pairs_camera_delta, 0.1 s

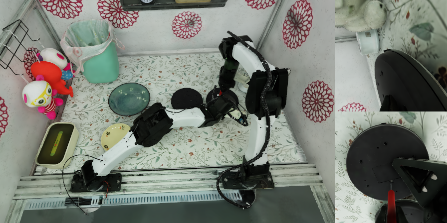R 260 -106 915, 2 57 82, -22 81 -55, 9. L 288 -46 961, 52 -37 77, -27 79 55, 0. Camera 832, -2 -55 -84

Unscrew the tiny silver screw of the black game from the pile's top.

R: position x=+0 y=-1 z=-2 rotation rx=+0.4 ry=+0.1 rz=+0.1 grip=-9 | L: position x=-4 y=+0 z=+9 rotation rx=-0.9 ry=-1.5 rz=+0.4
